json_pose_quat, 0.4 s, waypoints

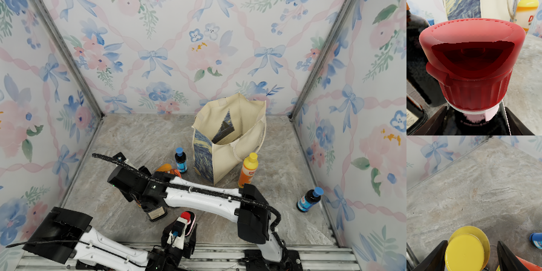R 215 205 214, 55 53 -65, 70 -72 2, 57. L 91 9 117, 91 -32 -27, -34 -94 -2, 64. Camera -112 -52 856, 64 1 -77, 1 -100 0
{"right": {"position": [0.215, 0.205, 0.214], "rotation": [0.152, -0.839, -0.345, -0.393], "gripper": 0.057}, "left": {"position": [0.091, 0.009, 0.117], "rotation": [0.097, 0.783, -0.141, 0.598], "gripper": 0.064}}

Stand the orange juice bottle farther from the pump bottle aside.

{"right": {"position": [0.216, 0.210, 0.220], "rotation": [0.164, -0.835, -0.346, -0.395], "gripper": 0.000}, "left": {"position": [0.067, 0.015, 0.123], "rotation": [0.097, 0.787, -0.144, 0.592]}}
